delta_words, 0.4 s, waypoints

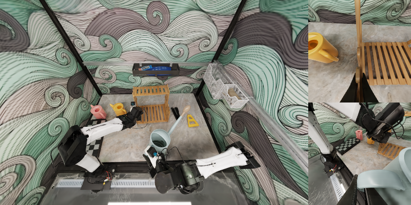R -43 566 109, -72 37 58, 66 13 74, 12. L -156 660 438, -6 63 77, 100 0 8, 10. Camera 795, 0 76 65, 100 0 0

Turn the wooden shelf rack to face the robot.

R right 0 tipaway 0 close 12 L left 10 down 4 near 16 tipnear 1 cw 4 tipleft 1 close 10
